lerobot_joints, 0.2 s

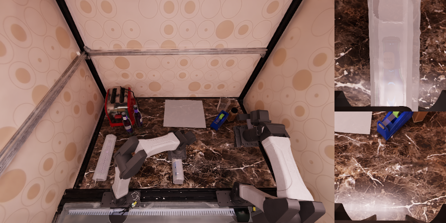R joints -6 65 71 -72 -3 -7, 204 -322 199, 41 1 -91, 3 -100 0, 50. L joints -57 111 81 -55 -13 -58, 195 6 42, 23 4 -97, 4 -100 -3, 50. Camera -125 62 876, 64 -1 -77, -1 -100 0
{"right_j1.pos": -6.1, "right_j2.pos": 65.2, "right_j3.pos": 71.3, "right_j4.pos": -72.3, "right_j5.pos": -3.0, "right_j6.pos": -7.0, "right_grip.pos": 68, "left_j1.pos": -56.9, "left_j2.pos": 111.0, "left_j3.pos": 81.0, "left_j4.pos": -54.7, "left_j5.pos": -12.6, "left_j6.pos": -58.2, "left_grip.pos": 67}

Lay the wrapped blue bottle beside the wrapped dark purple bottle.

{"right_j1.pos": -6.1, "right_j2.pos": 65.2, "right_j3.pos": 71.3, "right_j4.pos": -72.3, "right_j5.pos": -3.0, "right_j6.pos": -7.0, "right_grip.pos": 67, "left_j1.pos": -56.8, "left_j2.pos": 109.3, "left_j3.pos": 81.9, "left_j4.pos": -55.0, "left_j5.pos": -12.3, "left_j6.pos": -58.1, "left_grip.pos": 14}
